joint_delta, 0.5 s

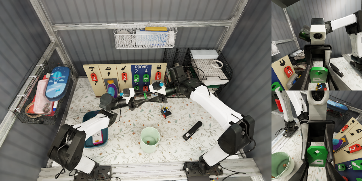R joints 24 93 88 -43 -58 -59, 296 -11 312, -5 92 -39, 96 15 23, 35. L joints -27 88 46 63 54 -2, 288 4 337, 11 -97 22, -96 -16 -25, 36. Camera -112 57 900, 61 -1 -79, -4 -100 -2

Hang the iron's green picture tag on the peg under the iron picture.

R485499510451484462517 L499498499500505501464
